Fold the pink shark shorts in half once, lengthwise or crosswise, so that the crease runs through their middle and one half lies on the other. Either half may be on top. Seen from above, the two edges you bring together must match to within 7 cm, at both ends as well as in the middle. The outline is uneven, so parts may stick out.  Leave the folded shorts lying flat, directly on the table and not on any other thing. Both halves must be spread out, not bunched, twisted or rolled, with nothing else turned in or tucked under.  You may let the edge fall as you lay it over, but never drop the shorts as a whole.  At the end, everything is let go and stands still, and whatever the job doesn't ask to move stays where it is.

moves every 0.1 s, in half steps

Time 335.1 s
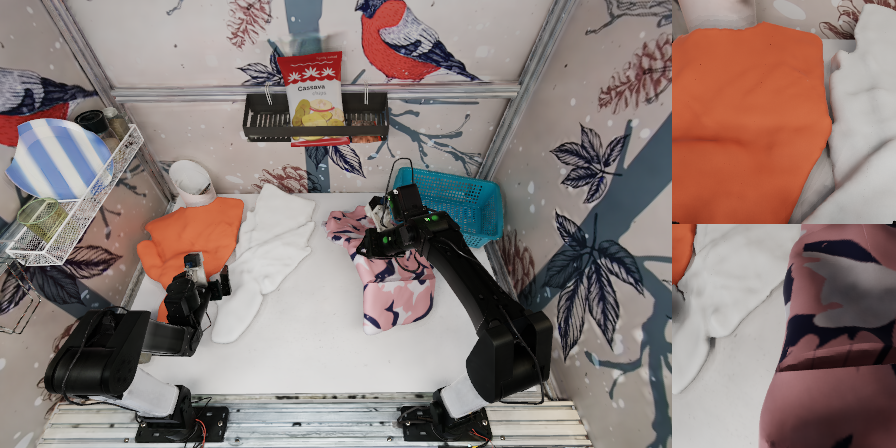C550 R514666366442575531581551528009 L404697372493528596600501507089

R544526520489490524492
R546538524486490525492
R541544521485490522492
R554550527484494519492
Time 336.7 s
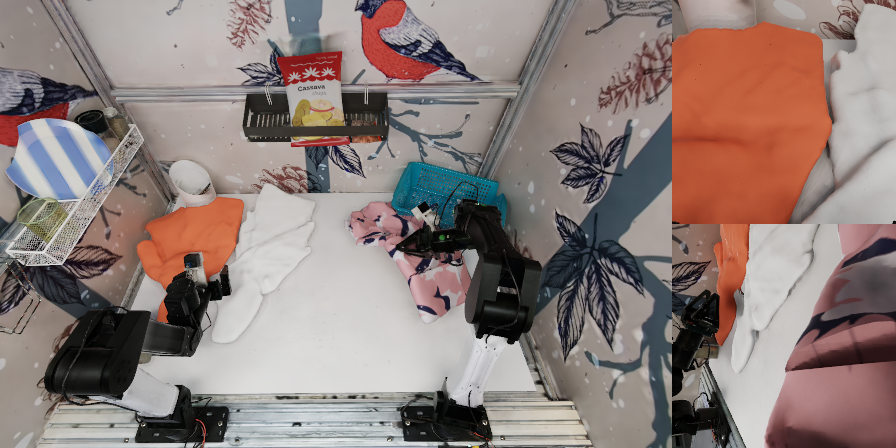C550 R539678375412545515548585523009 L404697372493528596600501507089

R586612547502508468492
R584610548503508464492
R584608548504508462492
R583608549504508462492
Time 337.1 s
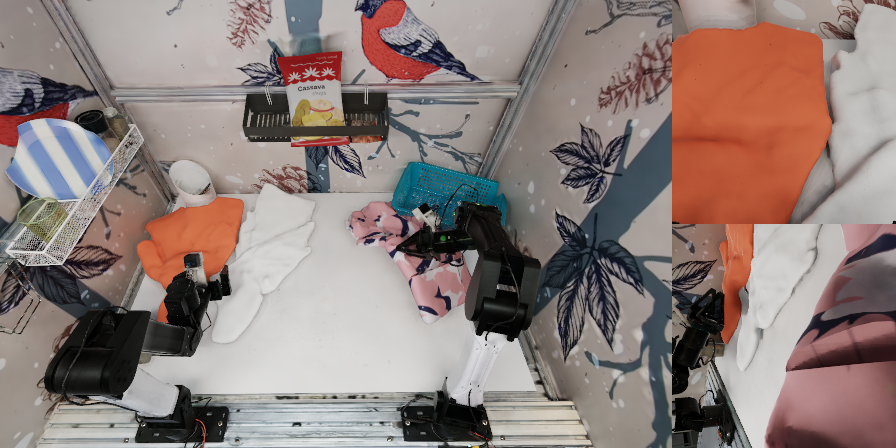C550 R539678374411544514546586523009 L404697372493528596600501507089

R583608549504510462492
R583606549504510462492
R582606551505510460492
R584614552505510460492
R584614552505510460492
R585614550505510460492
R585614550505510460492
R584614552505510460492
R584614552505510460492
R584614552505510460492
R585614550505510460492
R585614550505510460492
R583614549505510460492
R582614551505510460492
R583614549505510460492
R583614549505510460492
R583614549505510460492
R500500500500500500492
hold
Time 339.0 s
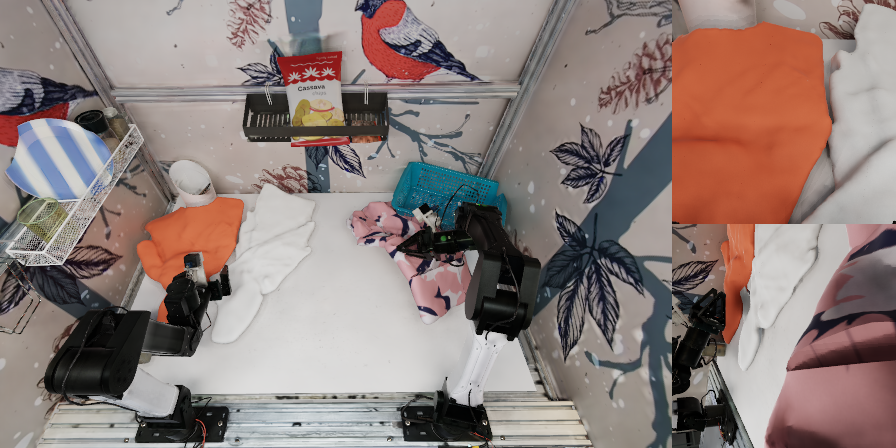C550 R539678374411543514546586522009 L404697372493528596600501507089

R504504502
R510512507
R510514507
R510514507
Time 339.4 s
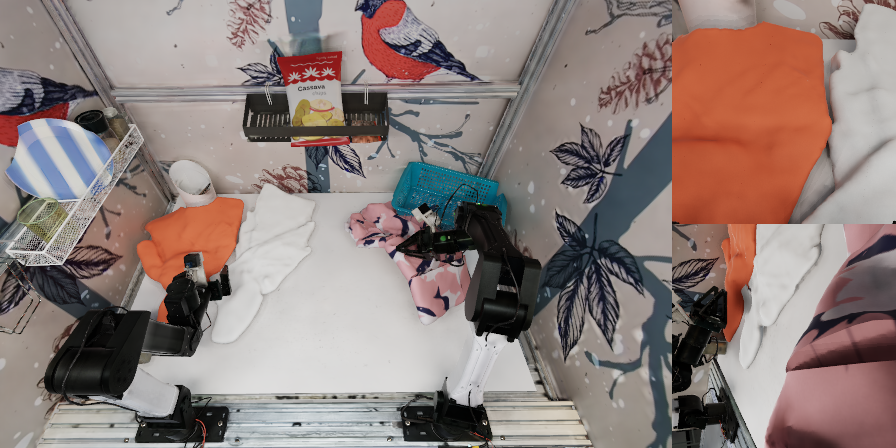C550 R539677373411544513546586523009 L404697372493528596600501507089

R510514507
R497508505504504486492
R485502500506506477492
R474496499509508467492
R471488500508510464492
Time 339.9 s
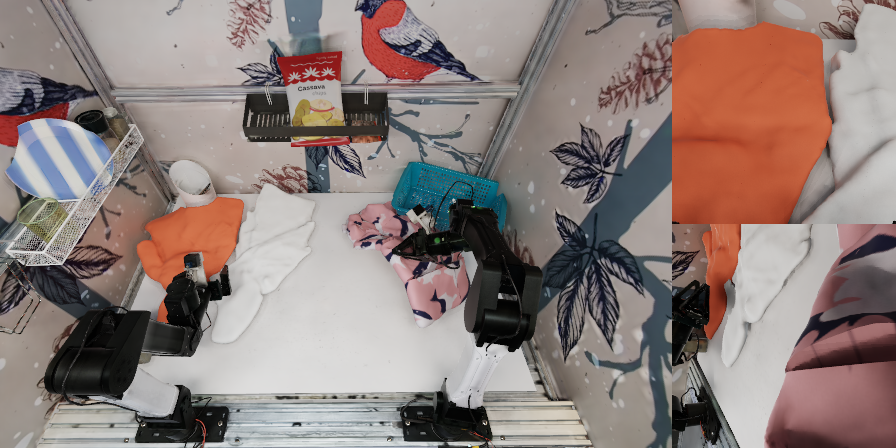C550 R535677371416553515555580526009 L404697372493528596600501507089

R470484504507514466492
R471482502507514466492
R461484498506514468492
R452488493507514470492
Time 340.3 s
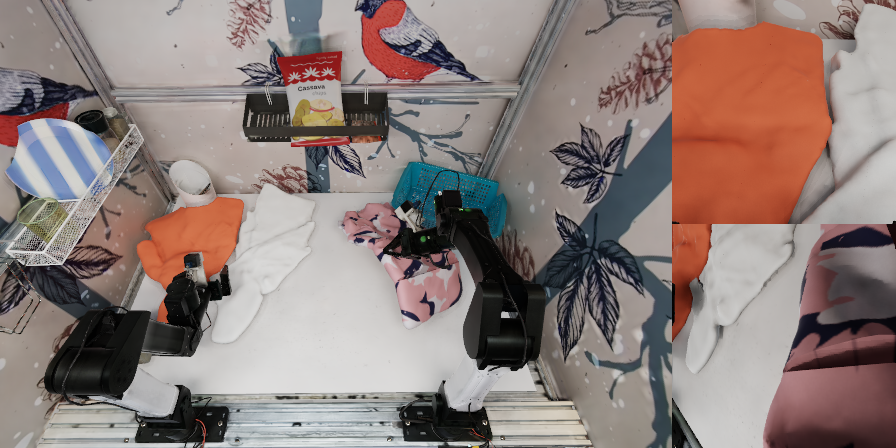C550 R529675370427565521568566530009 L404697372493528596600501507089

R446492488507514470492
R442492486506514472492
R444488487508514473492
R442486486510514474492
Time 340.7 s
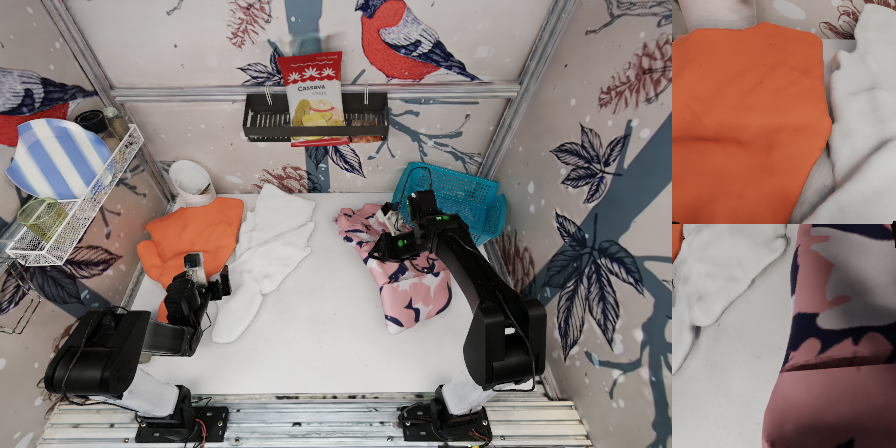C550 R519675367439575526579553532009 L404697372493528596600501507089

R441492486512512475492
R441498486512512475492
R442502486511512476492
R443502489513514477492
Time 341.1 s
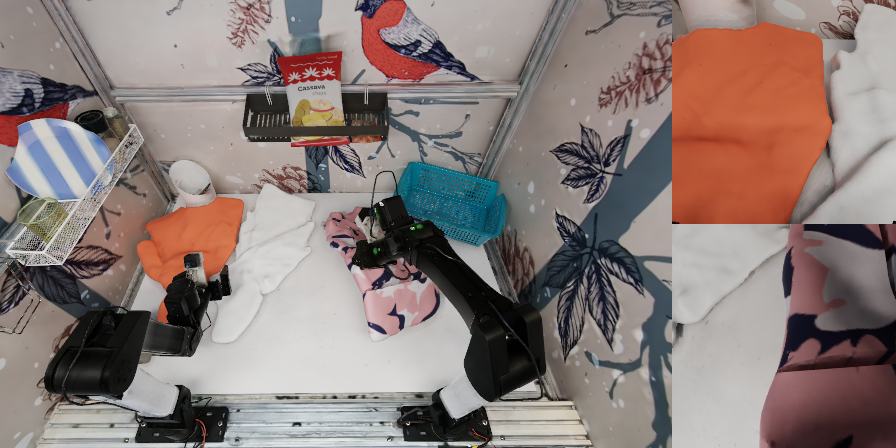C550 R508676363451582530586539534009 L404697372493528596600501507089

R443500489513514477492
R441500488515514478492
R444506492515514476492
R448514498516514474492
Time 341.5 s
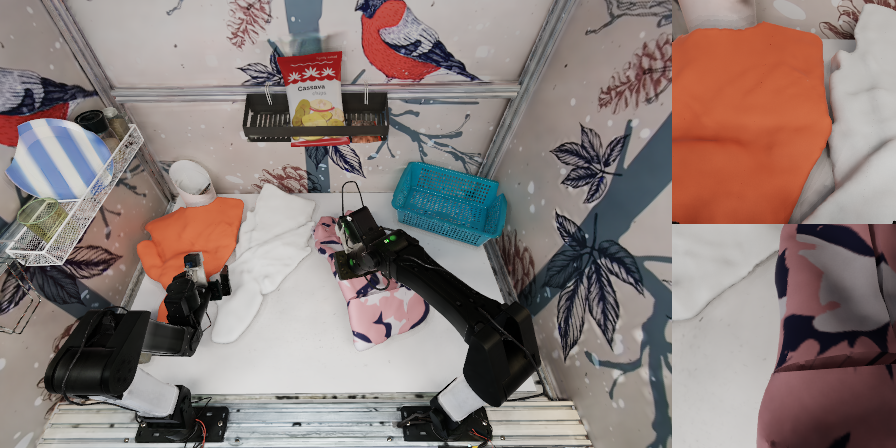C550 R499678359463585536590524536009 L404697372493528596600501507089

R451520506514514474492
R457516511514514475492
R464506512513514482492
R476494513511512490492
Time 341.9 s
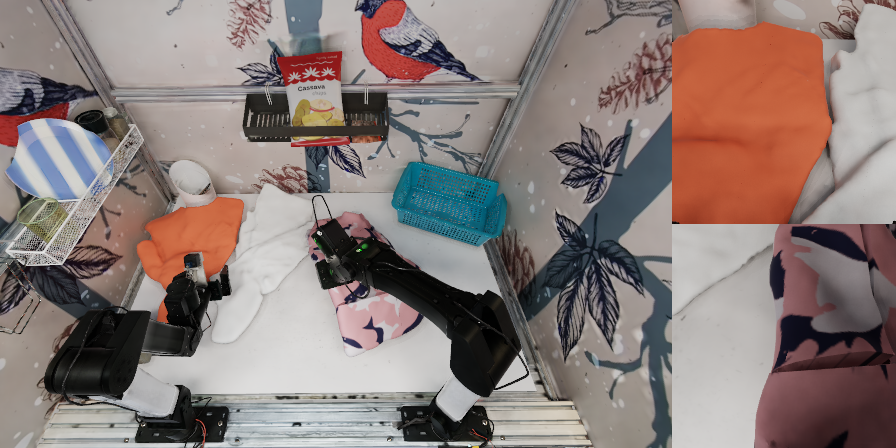C550 R492683357475588541593510535009 L404697372493528596600501507089

R481494509510512492492
R481496509508510493492
R478500505508508493492
R476502504506508492492
